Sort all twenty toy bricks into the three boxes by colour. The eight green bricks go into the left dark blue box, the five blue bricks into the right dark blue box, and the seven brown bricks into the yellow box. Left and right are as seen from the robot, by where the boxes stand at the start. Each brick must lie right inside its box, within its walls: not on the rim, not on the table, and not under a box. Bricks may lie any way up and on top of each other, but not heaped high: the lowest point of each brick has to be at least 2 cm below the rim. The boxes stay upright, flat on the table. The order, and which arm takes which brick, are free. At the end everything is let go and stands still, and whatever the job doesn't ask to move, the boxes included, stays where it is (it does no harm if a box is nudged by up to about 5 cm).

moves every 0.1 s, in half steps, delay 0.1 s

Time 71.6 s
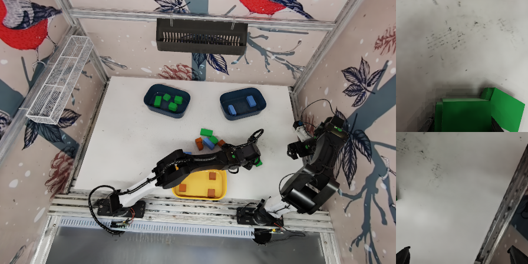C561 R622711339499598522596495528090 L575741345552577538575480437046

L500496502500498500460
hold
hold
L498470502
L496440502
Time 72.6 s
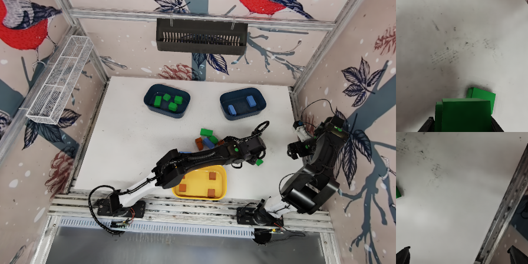C561 R622711339499598522596495528090 L574724347550578538577481439046

R480488505496490500500 L350400589497490512490
R453488511496486500464 L342438592497492514490
R427496513492482501464 L346466587497496514490
R395506516490482503480 L353482581497500512490
R379510517490486501500 L359486578497502512490
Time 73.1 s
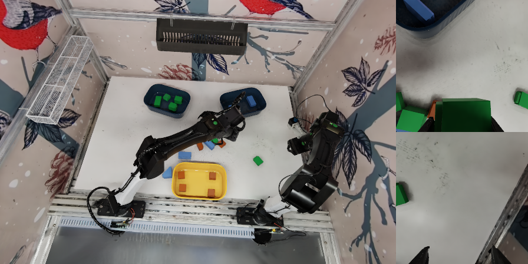C561 R614709344497598522593495537055 L543711369538583540585486450046

R369514513490490501500 L361478580499502508490
R368518511490492501500 L364470582503502508490
R373522513490494499500 L361470578503502508490
R377522517492496499500 L361470578503502508490
R379524523494498498500 L363474574501502508490
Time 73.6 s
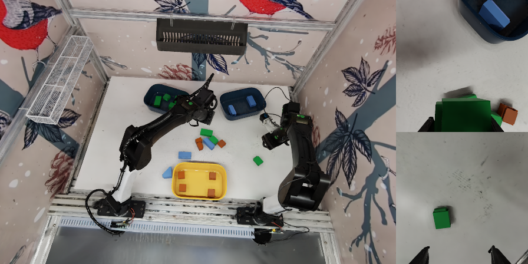C561 R585711350494598517586497550055 L515711390529586541589490456046

R381530525492498499500 L361478574501502510490
R382534531492498497500 L363476574501504510490
R382530537496496496500 L367470578501504510490
R383528541498496498500 L372478581501504510490
R385532540500496498500 L371502579497504512490
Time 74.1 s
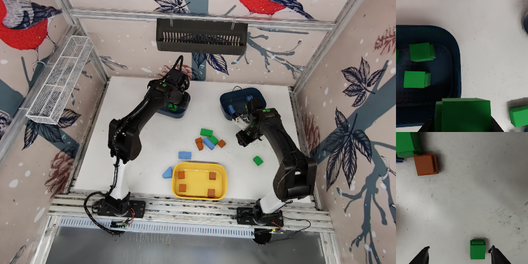C561 R559716356492599512581499558055 L486705410522586545593496463046

R402544535498496498500 L380534567491502515490
R420556528498494498500 L390546558489502515490
R451558520498492498500 L423548538489502515490
R471554514500490498500 L447542522491502513490
R487534511502494498500 L476528504493504509490
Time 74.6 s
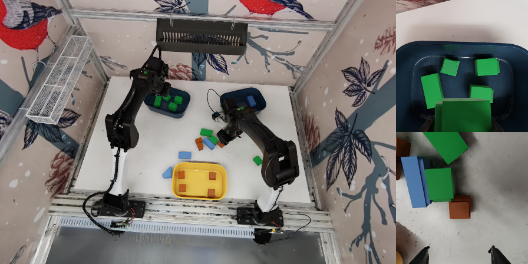C561 R544725361491599510577501563055 L464712425514589543595501468046

R494524502 L492514497496506506490
R500520494 L498504494498504504490
R501520490496496496500 L500502496
R501520488494496496500 L500502496
R503520488494496496500 L498502496
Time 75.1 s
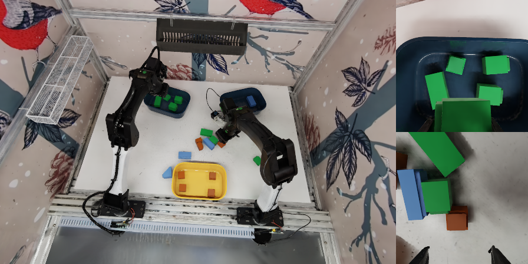C561 R543725363490599512577500563055 L463713425513590542594502467046

R501520488494496496500 L498502496
R501514490496496496500 L498502496
R500506494 L498502496
hold
hold
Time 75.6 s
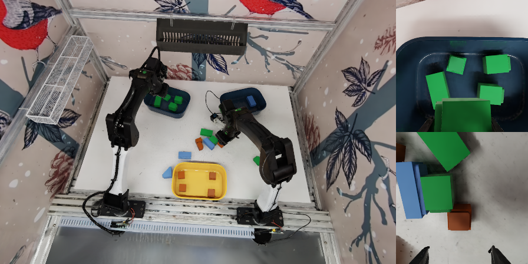C561 R543728361492599509576501565055 L463713425513590542594503466046

hold
hold
hold
hold
L502496500
L502496500
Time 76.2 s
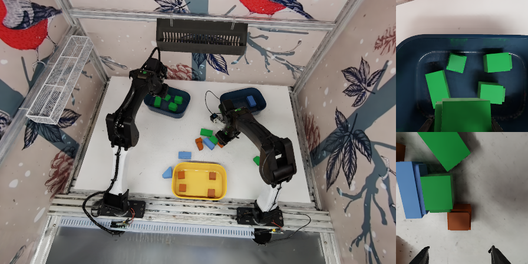C561 R543728361492599509576500565055 L463714424512591541594503466046

L500494500
L500494500
L500494500
L500494500
L502494502
L500494502
L500494502
L502494502
L502494502
R498514502 L504506504
R496528504 L504518504500500500490
R495556508 L506550506
R491580513 L504582506498502500490
R493578513 L505594508
R493562517 L507578516504500500490
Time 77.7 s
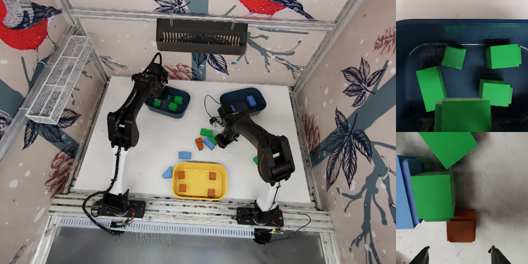C561 R543738360493600506576501565055 L462727422511593535594502465046

R491530521508502503500 L508550524510500497490
R492510523508502503500 L508540524510500497490
R493504517506502504493 L505530518506500498490
R497504510504502502493 L505524512
R497504508 L503520508
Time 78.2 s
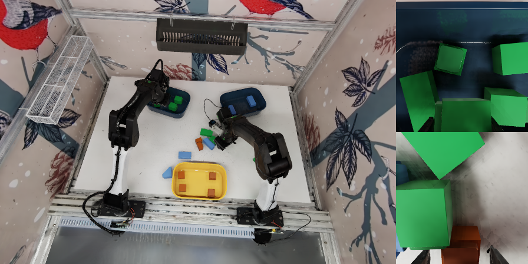C561 R542742361492599509576500565049 L463732424512591539594503465046

R498504506 L502522504
R498504504 L502522502
R498504504 L502524502
R500504502500502500460 L502522500
R500502500498502500460 L500522498
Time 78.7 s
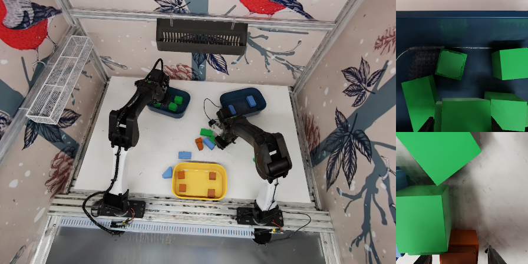C561 R542742362492599510576500565030 L463732425512591540594503465046

R500500500500500500470 L500520498
R500500500500500500470 L500518498
R500500500500500500470 L500512498
L500502500500500500514
L502496500502500500512
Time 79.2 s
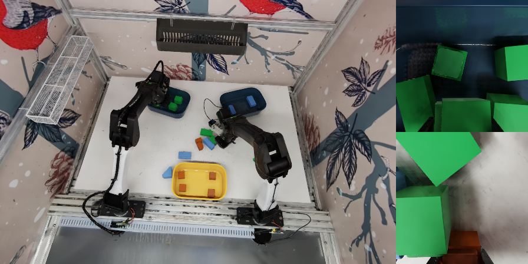C561 R542742362492599510576500565031 L463735425512591539594503465046

L502494500502500500511
L500496498
L500492498
L500492500
R500478500 L500462498
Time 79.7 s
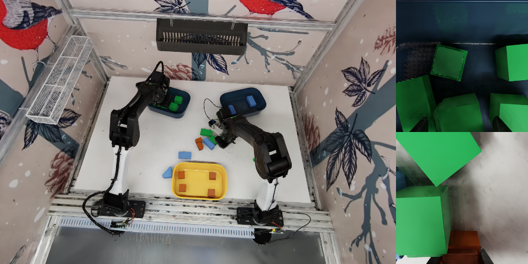C561 R542742362492599510576500565031 L463735425512591539594503465057

R500458498 L498432498
R498420494500492500490 L505398486498498498500
R492384495502486502490 L514370477496494494500
R474360474506472502490 L545390433479484485492
R460348449508460501490 L572426389458474479492
R440370412506452500490 L594470351442468476500
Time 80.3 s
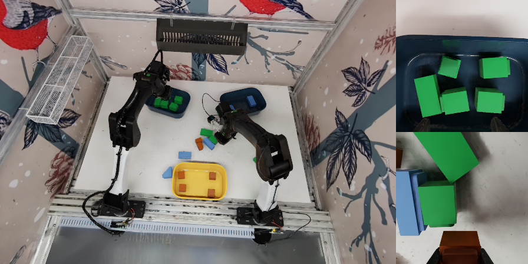C561 R539728361491599510570499571031 L469717422514592538595498470050

R428398391504450500490 L604486334436464475500
R421434379502450498490 L604498330434458477500
R419456378502452498490 L600494332434454477500
R421474379504456498490 L597486337436452479500
R421482381506458498490 L597480341438450480500
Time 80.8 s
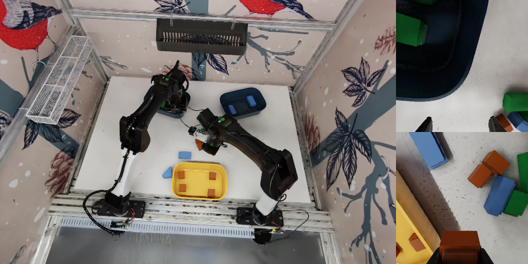C561 R519716339489599508541498591031 L492720393521598505598480494050

R431488399508460499490 L588500357439450482500
R438492414508462501490 L581522370439452484500
R460494445508462503490 L554538408437452488500
R471496466510462505490 L534542443437452488500
R487492489508472505490 L514522477455464491500
